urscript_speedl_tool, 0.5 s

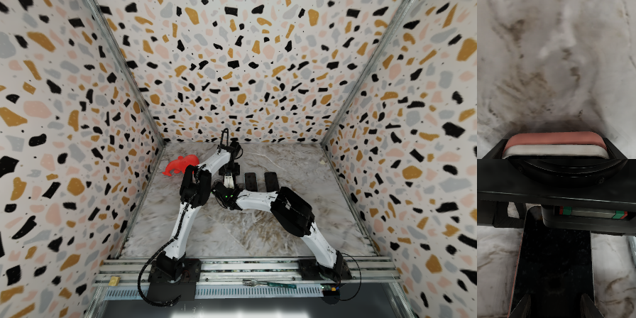R -39 767 438, -2 62 78, 100 -2 5, 42. L -42 780 529, 0 99 15, 100 0 1, 74. Camera 794, 1 77 64, 100 -1 0

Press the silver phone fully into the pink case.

speedl(in_tool([-0.003, 0.000, 0.003, 0.01, -0.01, 0.00]), a=5) # right
rq_move(142) # right
speedl(in_tool([0.000, 0.000, 0.000, 0.00, 0.00, 0.00]), a=5) # left
rq_move(103) # left
